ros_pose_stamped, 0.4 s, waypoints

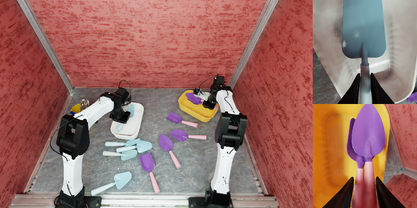R 549 -367 85, 43 5 -90, 79 -49 36, 43. L 416 142 68, 14 -7 -99, -33 -94 2, 21. Camera -118 -45 892, 63 0 -78, 1 -100 1
right_pose: {position: {x: 0.5491, y: -0.3670, z: 0.0855}, orientation: {x: 0.839, y: 0.495, z: 0.203, w: 0.093}}
right_gripper: {position: 0.0433}
left_pose: {position: {x: 0.4157, y: 0.1424, z: 0.0682}, orientation: {x: 0.983, y: -0.166, z: 0.074, w: 0.025}}
left_gripper: {position: 0.0205}

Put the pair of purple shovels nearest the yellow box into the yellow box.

right_pose: {position: {x: 0.5562, y: -0.3629, z: 0.0306}, orientation: {x: 0.836, y: 0.500, z: 0.208, w: 0.090}}
right_gripper: {position: 0.0000}
left_pose: {position: {x: 0.4224, y: 0.1431, z: 0.0149}, orientation: {x: 0.984, y: -0.158, z: 0.083, w: 0.012}}
left_gripper: {position: 0.0000}
